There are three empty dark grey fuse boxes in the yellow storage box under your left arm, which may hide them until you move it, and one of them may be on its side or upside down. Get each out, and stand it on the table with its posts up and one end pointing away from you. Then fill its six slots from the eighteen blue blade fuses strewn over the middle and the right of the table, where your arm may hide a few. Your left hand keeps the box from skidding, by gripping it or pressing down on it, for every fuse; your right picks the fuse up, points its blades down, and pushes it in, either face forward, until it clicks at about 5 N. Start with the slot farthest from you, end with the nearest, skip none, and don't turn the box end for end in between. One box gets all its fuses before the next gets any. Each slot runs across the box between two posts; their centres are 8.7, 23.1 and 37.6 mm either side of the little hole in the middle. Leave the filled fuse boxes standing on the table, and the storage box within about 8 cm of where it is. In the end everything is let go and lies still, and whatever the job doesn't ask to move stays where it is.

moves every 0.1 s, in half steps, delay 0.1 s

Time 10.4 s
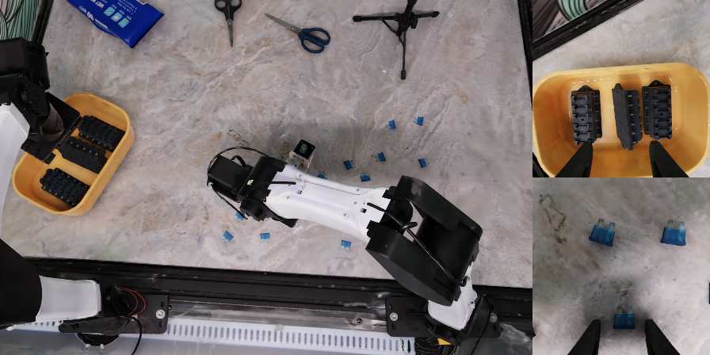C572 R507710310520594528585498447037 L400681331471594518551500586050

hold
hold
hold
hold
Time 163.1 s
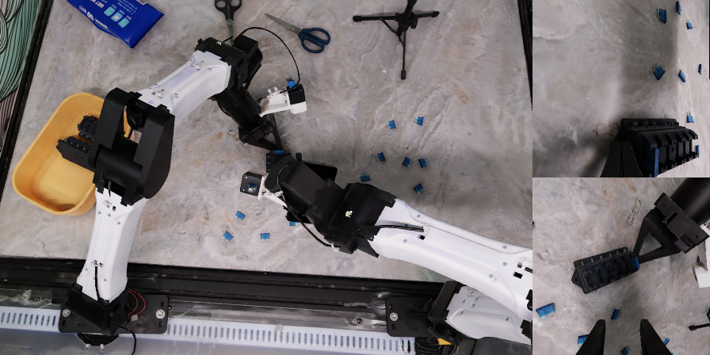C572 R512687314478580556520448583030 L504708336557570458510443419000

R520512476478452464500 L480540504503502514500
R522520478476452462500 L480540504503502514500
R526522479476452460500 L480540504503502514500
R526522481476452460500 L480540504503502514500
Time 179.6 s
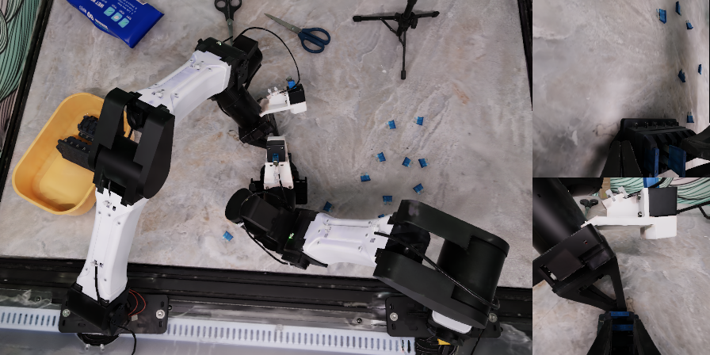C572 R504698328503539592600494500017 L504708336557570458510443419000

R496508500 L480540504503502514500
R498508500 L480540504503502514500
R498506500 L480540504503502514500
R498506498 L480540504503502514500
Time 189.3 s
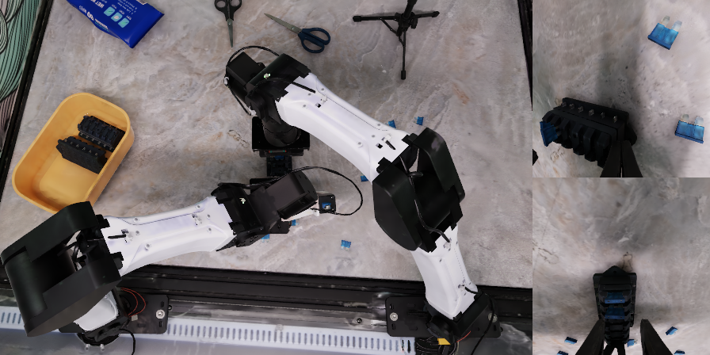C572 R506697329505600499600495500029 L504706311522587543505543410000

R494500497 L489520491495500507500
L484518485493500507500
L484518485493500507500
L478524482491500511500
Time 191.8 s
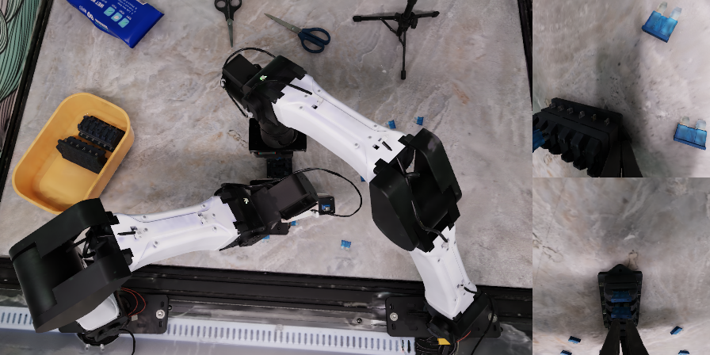C572 R504698328505600499600495500004 L503708311521588542505542410000

R498514500498498498500 L461540468484502518500
R496522500 L461540468484502518500
R496530502 L461542468484502520500
R491548507 L461542468484502518500
R487562509 L461540468484502518500
R489570507 L461542468484502518500
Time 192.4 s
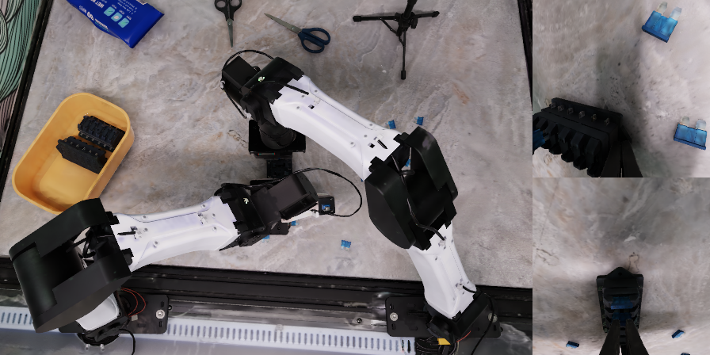C572 R504700329506600498600494500004 L503708311521588542505542410000

R487582509498500498500 L461542468484502520500
R485594510 L461540468484502518500
R485602512 L461542468484502518500
R483608512 L461542468484502520500
R483614512 L461542468484502518500
R483616512 L461540468484502518500
R483620512 L461542468484502518500
R481626512 L461542468484502520500
R481632512 L461540468484502518500
R481636514496500498500 L461542468484502518500
R479634514 L461542468484502520500
R481626512 L461540468484502518500
R500500500500500500500 L461542468484502518500
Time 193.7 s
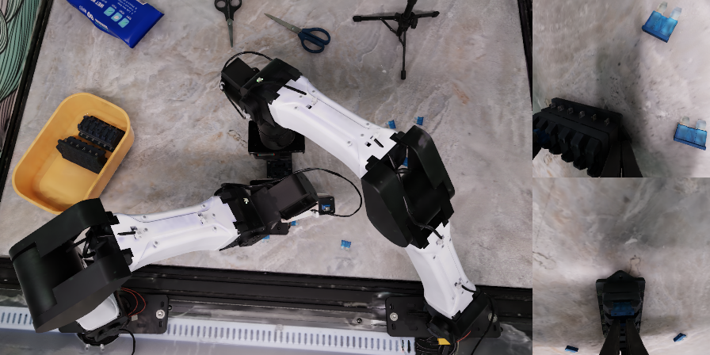C572 R504701329507600498600493500004 L503708311521588542505542410000

R500500500 L461542468484502520500
R500502500 L461542468484502520500
R498504502 L461540468484502518500
R498506502 L461542468484502518500
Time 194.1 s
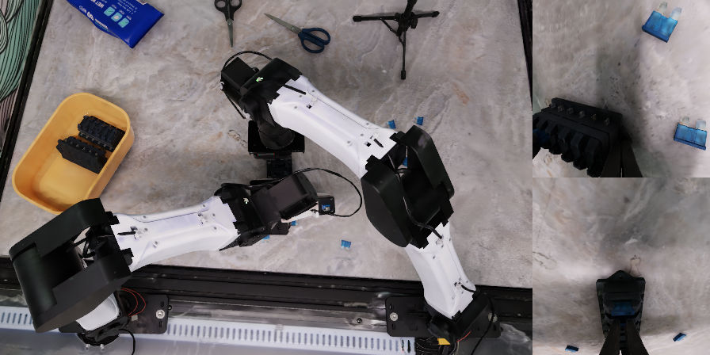C572 R504701329507600498600493500004 L503708311521588542505542410000

R498506502 L461542468484502518500
R500492502502500502500 L461542468484502518500
R500480500 L461540468484500518500
R512454495502504504500 L461540468484502518500
R523432488500508504500 L461542468484502520500
R538428478498522504500 L474520478489500511500
R546426475497532506500 L485498487494500503500
R558442480495546509500 L498476496500500496500
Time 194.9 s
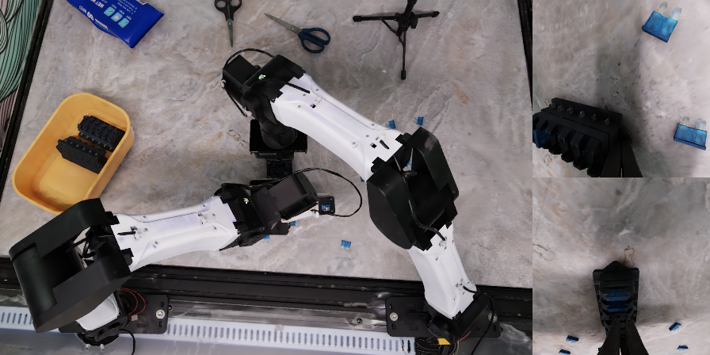C572 R506697327506600496600494496004 L503708311521588542505542410000

R568464481493552509500 L511456505507500487500
R579484486491556509507 L508450499508500483500
R580490494493556511507 L506444495510500481500
R579492504497556514513 L500436484510500477500
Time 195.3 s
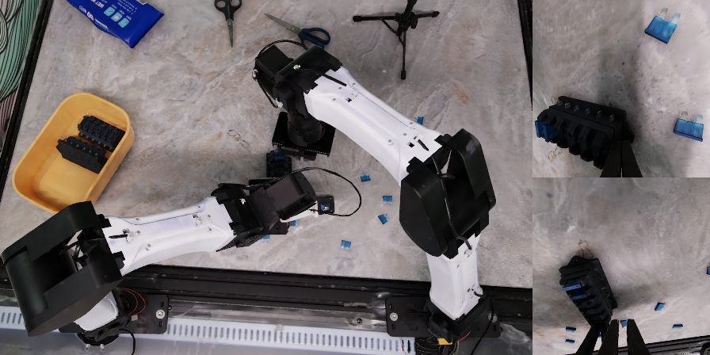C572 R517693325503599490596494472008 L503705311522587543505543410000

R579492510499554514509 L498428480510500475500
R555490509503538512505 L500436484508500477500
R553494511503536512509 L501442494500500480500
R559500510503538512509 L496452500488498483500
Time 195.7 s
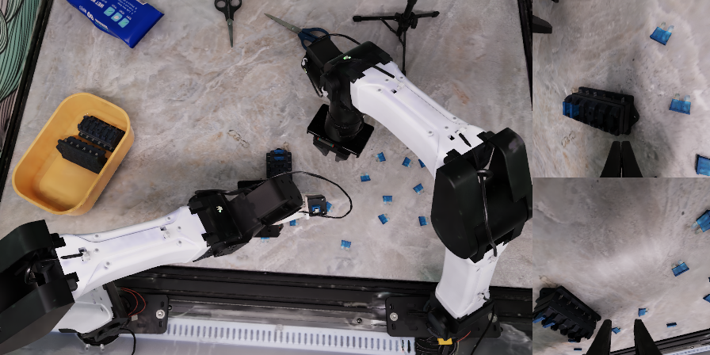C572 R530695327497599487586496448020 L501697309530583547509546412000

R553498505501532510505 L492462501485500487500
R563500512501538510508 L487460513474500484500
R564502516501540512508 L490456523468502481500
R551502507501532510500 L494460519470504483500
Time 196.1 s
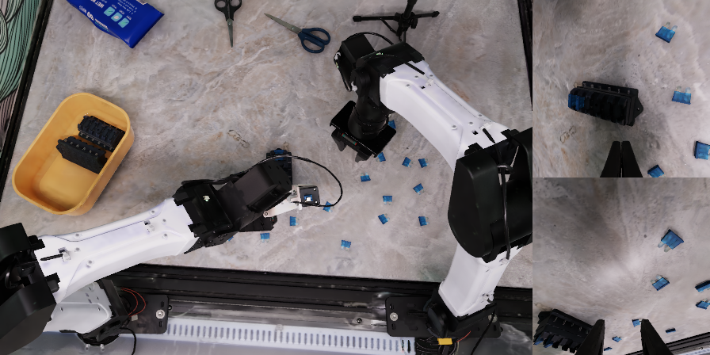C572 R540698328491599486575497434032 L498694311532586540513538408000

R557506510501538510500 L496466519464506481500
R559510510503540510500 L496476517456510482500
R559518510501548512500 L496482524450510481500
R561520512499552510500 L491488531446510481500
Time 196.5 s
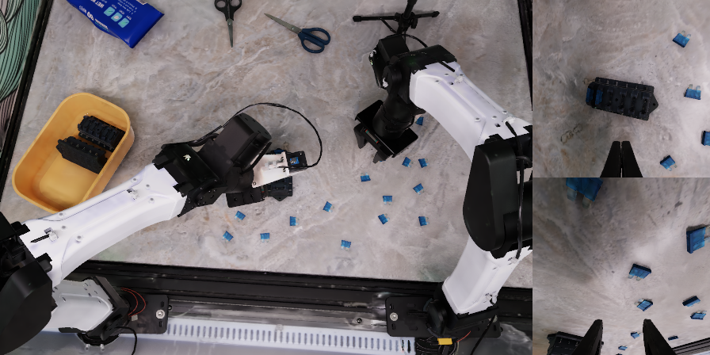C572 R550702330485598485560497420034 L495691319538589526519520404000

R544520514501550510500 L494490523444512479500
R527522511501548510500 L498488518442514478500
R513520505499538510500 L510492521441512476500
R506516501499530508500 L522496522439512476500
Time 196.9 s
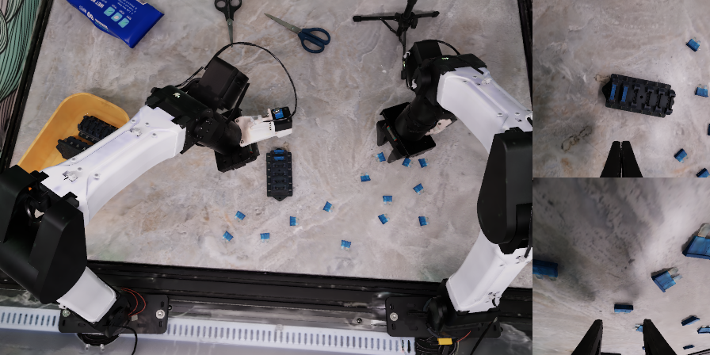C572 R558706332479597488539497408034 L492691330545589504520494402000

R502508500501520506500 L536504523439512476500
R500506496500512504500 L545506524439510474500
R499502494498508502500 L532496503454508480500
R501500494 L529496493456506482500
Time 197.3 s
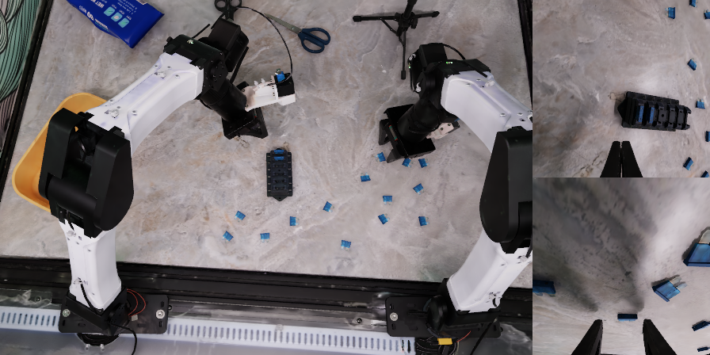C572 R558708333476597491530498405034 L497696341552583481516468407000

R501500492 L529492491458506484500
R501500492 L528490497466504485500
R501500492 L519506484473502489500
R501498494 L511508467477502492500
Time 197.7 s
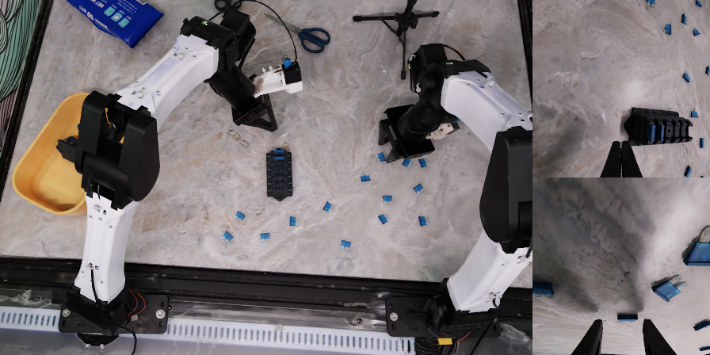C572 R558708332475596490529498404034 L501699344556577469513455412000

R502496498 L515504472483502492500
R500494500 L515510472485502491500
R500494500 L513514473487500493500
R500494500 L513514473489500495500
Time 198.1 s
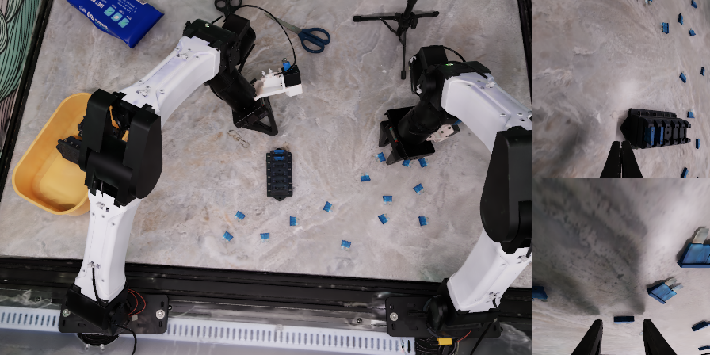C572 R558708332475596490528497404034 L501701343557575465512451414000

R500496500 L514508479491500495500
R500494502 L518502482493500493500
R500496502 L518502480493500493500
L516500478493500493500
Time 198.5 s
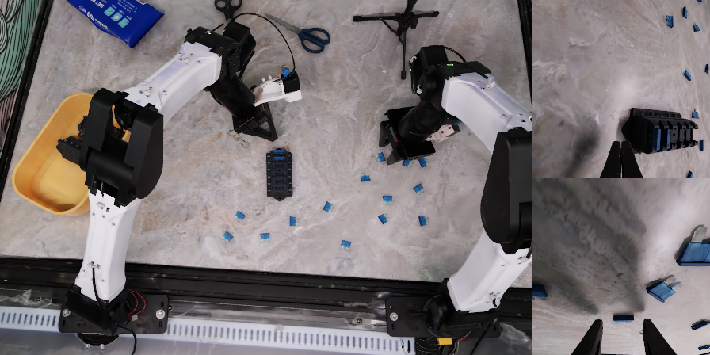C572 R558708332475596490528497404034 L501705341557574465513450415000

L516496480493500495500
L519490484493500493500
L517486486493500493500
L515486484493500493500
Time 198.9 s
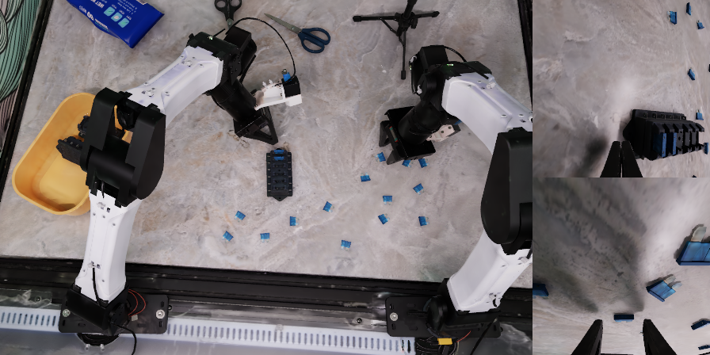C572 R558708332475596490528497404034 L501706341557574464513449415000

L515486484493500495500
L514486483493500495500
L514484483493500495500
L511486485493502495500
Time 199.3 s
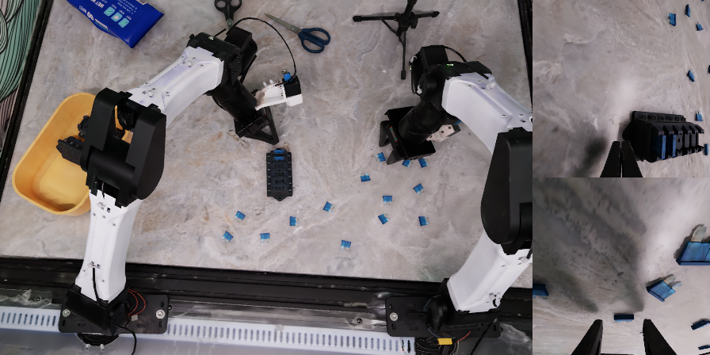C572 R558708332475596490528497404034 L502706340558573464512449415000

L507486491
L502488496
L500490498
L500492500
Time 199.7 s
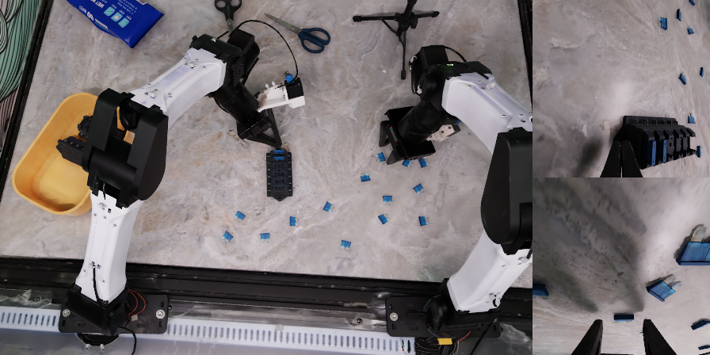C572 R558708332475596490528497404034 L503706338559571462511446417000

L500492502
L500494504
L500494504
L500496504
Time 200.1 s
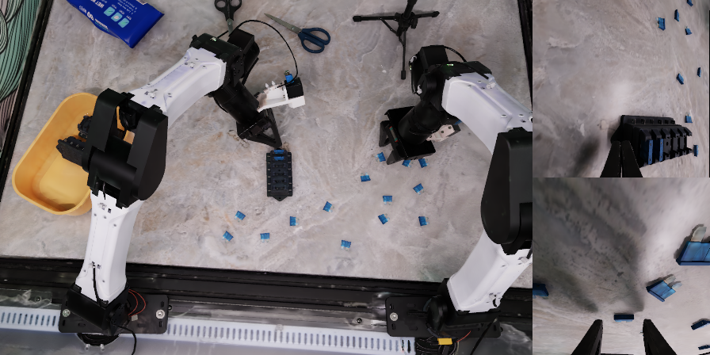C572 R558708332475596490528497404034 L503705338559571461511446417000

hold
hold
hold
hold
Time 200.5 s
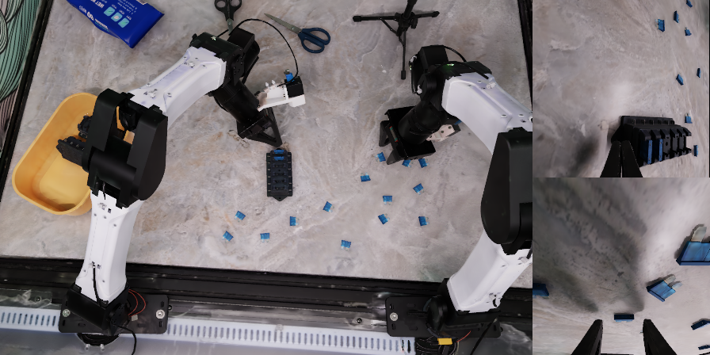C572 R558708332475596490528498404034 L503705338559571462511446417000

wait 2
R500500498 L500500498
R502502498 L502500496
R502504498 L503500494498500498500
R502508496 L505502491
R500512496 L507502489496500498500
R500514496 L507504487494500499500
R500516496 L507508487494500499500
R499518494 L505512489494500499500
R499518492 L503516490492500501500
R499516492 L503520488492500501500
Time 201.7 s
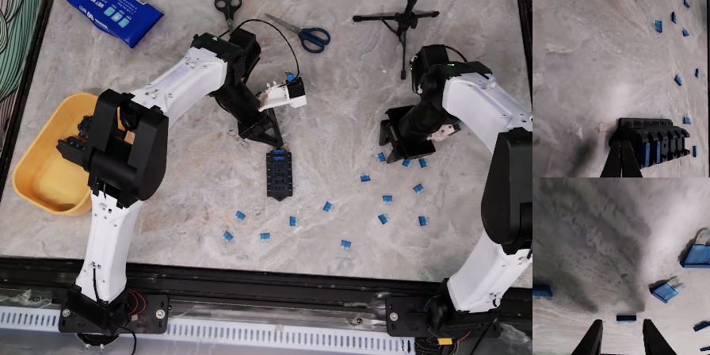C572 R558708332475596491528498404034 L504704338559571461510446417000

R499514492 L501522488490500501500
R499514492 L501526488490500503500
R499514492 L501528488490500503500
R499512494 L501532488490500503500
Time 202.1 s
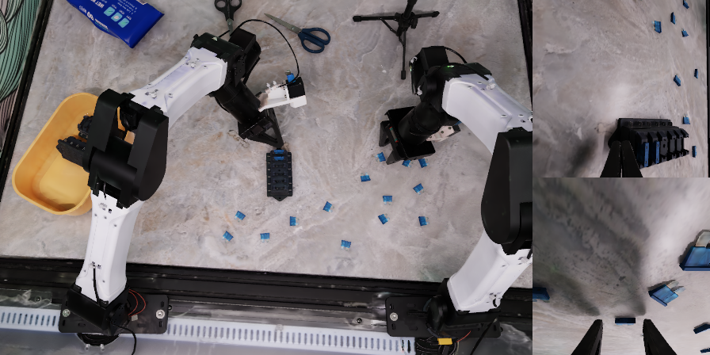C572 R558709332475596491528498404034 L504704338559570461510445417000

R500508498 L501532488490500503500
R500504500 L501532488490500503500
R500504498 L501532488490500503500
R500504498 L501532488490500503500
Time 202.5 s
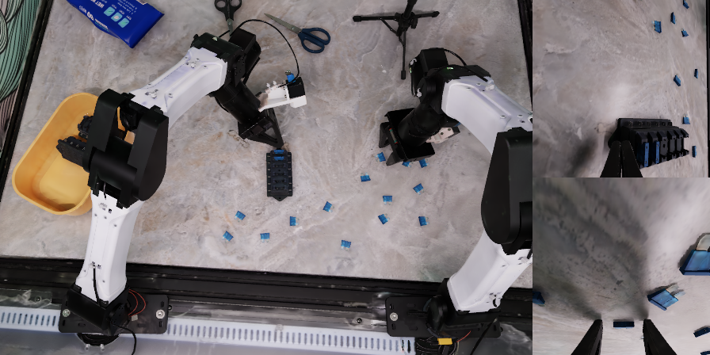C572 R558709332475596491528498404034 L504705338559570461510445417000

R500504498 L499528488490500503500
R500504498 L499516492494500501500
R500504498 L496512496498500502500
R500504498 L492516499501500506500
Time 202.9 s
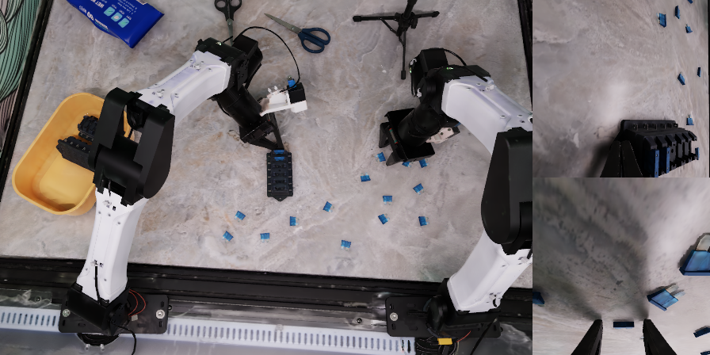C572 R558709332475596491528498404034 L504708337559569458510442419000

L492516501501500506500
L488522501501500508500
L486526501501500510500
L482532504503500512500
L482532504503500512500
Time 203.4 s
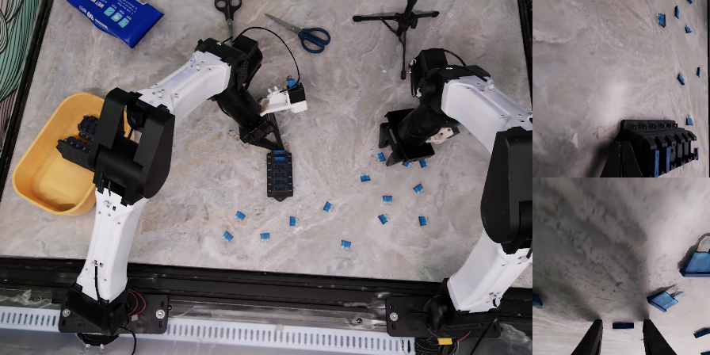C572 R558710332475596491528498404034 L504708336559569458510442419000

L480536504503500514500
L476542504504500516500
L476542504504500516500
L476542504504500516500
L476542504504500516500
L476542504504500516500
L478542504504500516500
L476542504504500516500
L476542504504500516500
L478542504504500516500
L476542504504500516500
R500500500500498500473 L476542504504500516500
R500500500500498500473 L476542504504500516500
R500500498500498500487 L476542504504500516500
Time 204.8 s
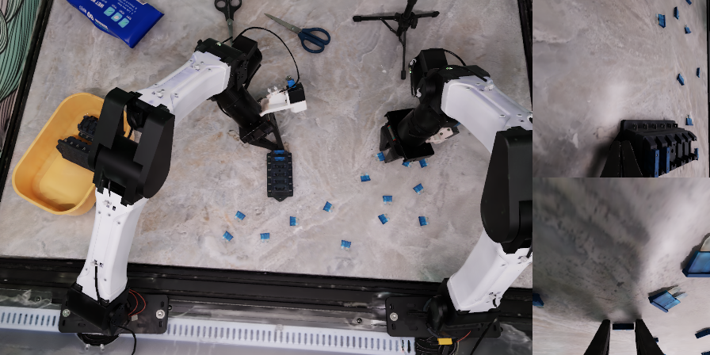C572 R558710332474596491528498404019 L504708336559569458510442419000

R500500498500498500491 L476542504504500516500
R500500498500498500491 L476542504504502518500
R500500498500498500491 L476542504504502518500
R500494498504496498490 L476542504504502518500
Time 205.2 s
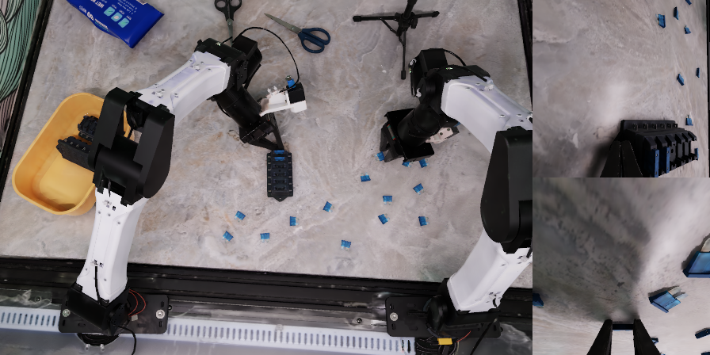C572 R558710332474596491528498404017 L504708336559568458510442419000

R500488498505494493490 L478540504504500516500
R496470496515486486490 L478540504504500516500
R493454495526480479490 L478542504504500516500
R483438494536474474490 L476542504504502518500
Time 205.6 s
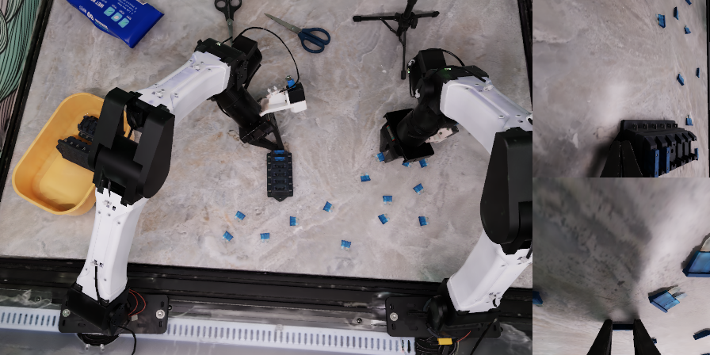C572 R558709331477597491532499405017 L504708336559568458510442419000

R478424504544472474490 L476542504504502518500
R471424513550472473490 L476542504504502518500
R467430511549472471490 L478540504504502516500
R460436506549472471490 L478540504504500516500
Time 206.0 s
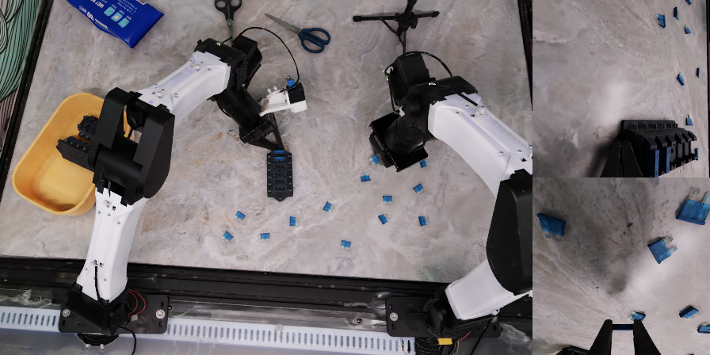C572 R553701327489599504548508412017 L504708336559568458510442419000

R454436507549474471490 L478540504504500516500
R451436509551476471490 L478542504504502518500
R447436509552478473490 L476542504504502518500
R445438509554480475490 L476542504504500518500
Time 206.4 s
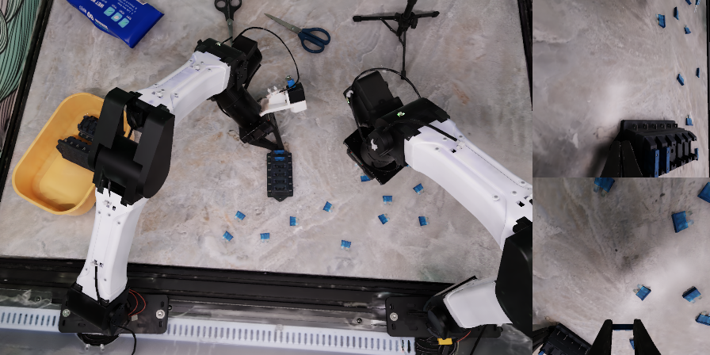C572 R544695324502598520566514427017 L504708336559568458510442419000

R442440508554480477490 L478540504504500516500
R439440510556482478490 L478540504504500516500
R437440510556482478490 L478542504504502516500
R435440512556482480490 L476542504504502518500
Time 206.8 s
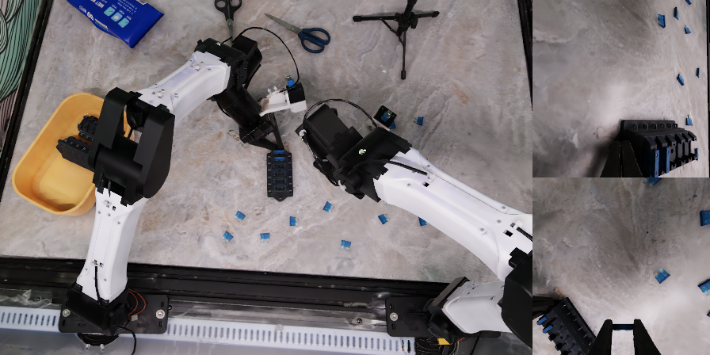C572 R533691320510592539581515444017 L504708336559568458510442419000

R435442514557484482490 L476542504504502518500
R433448517557484482490 L476542504504502518500
R432452519557482482490 L478540504504500516500
R430452521557480484490 L478540504504500516500
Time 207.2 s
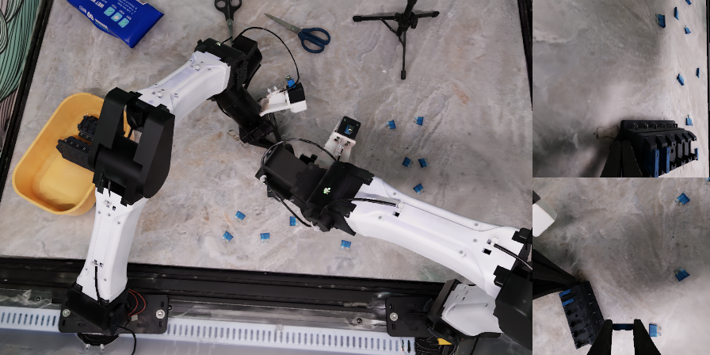C572 R522688317513580558591513461017 L504708336559568458510442419000

R432448523557478484490 L478540504504500516500
R436450524557476484490 L478542504504502518500
R440456524555476485490 L476542504504502518500
R450462527555474483490 L476542504504500518500
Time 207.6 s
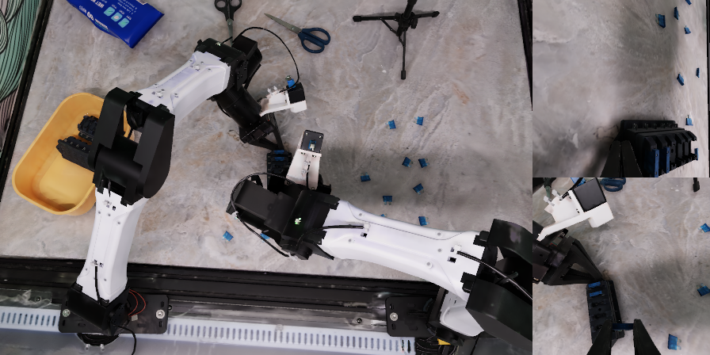C572 R513687317511565575597508479017 L504708336559568458510442419000

R454466527553474483490 L478542504504500516500
R461470530549478487490 L478540504504502516500
R463472532544480494490 L478542504504502516500
R469480533534488501490 L476542504504500518500
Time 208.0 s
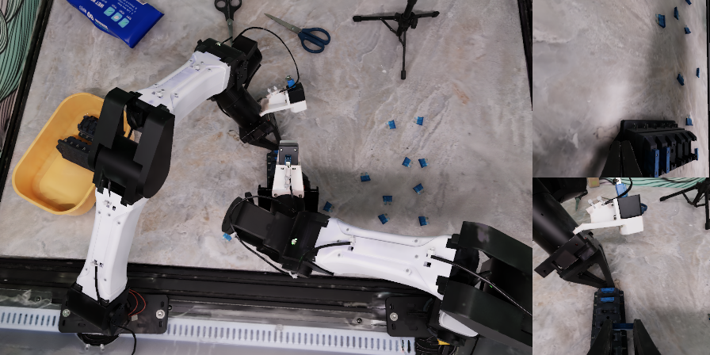C572 R509689319506550587600496496017 L504708336559568458510442419000

R473484533527494507490 L476542504504502518500
R477478528521500512490 L476542504504502518500
R482480524517502514490 L478542504504502516500
R490480523516504515490 L478540504504500516500
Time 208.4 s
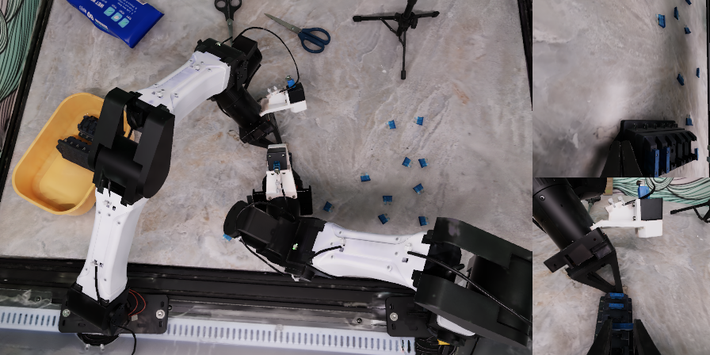C572 R505692321501543590600492503017 L504708336559568458510442419000

R494486523514506515490 L478540504504500516500
R496482519511506513490 L478542504504502516500
R496482517512506515490 L476542504504502518500
R495484515512506515490 L476542504504502518500
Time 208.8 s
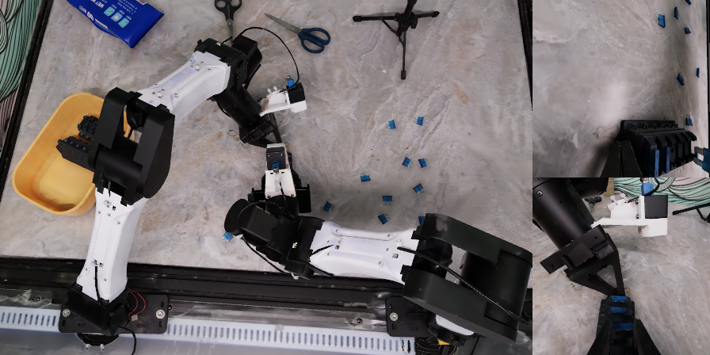C572 R505694323501542591600492503017 L504708336559568458510442419000

R495486515511506513490 L476542504504500518500
R497486514509506513490 L478542504504500516500
R497484514511506513490 L478540504504502516500
R497480514511506513490 L478542504504502516500
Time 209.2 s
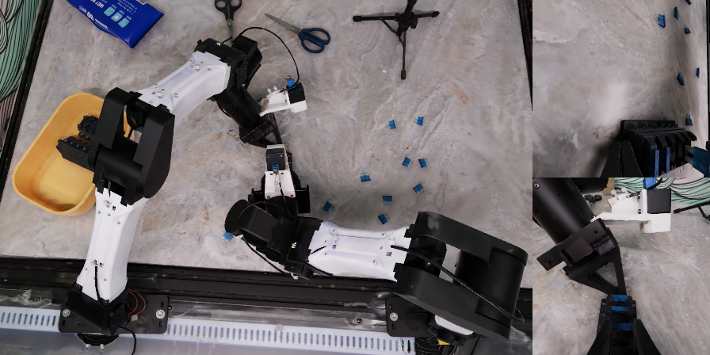C572 R505695323501542591600492503017 L504708336559568458510442419000

R497480512509506513490 L476542504504502518500
R497478512509506513490 L476542504504502518500
R497476512509506513490 L476542504504502518500
R497476512509506513490 L478540504504500516500
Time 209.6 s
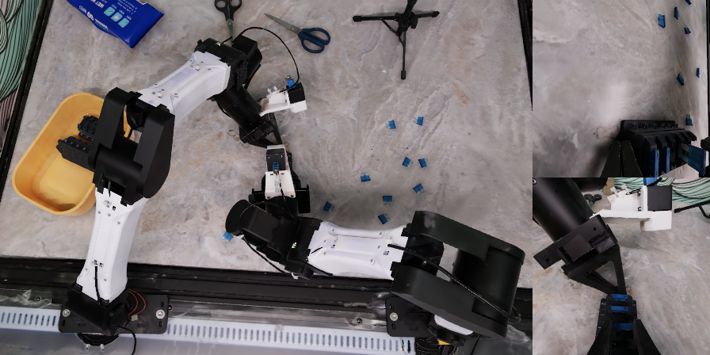C572 R505696323501542591600492503017 L504708336559568458510442419000

R497476512509506513490 L478540504504500516500
R497478510509506511490 L478540504504502516500
R499482506507504509490 L476542504504502518500
R498486504505502508490 L476542504504502518500
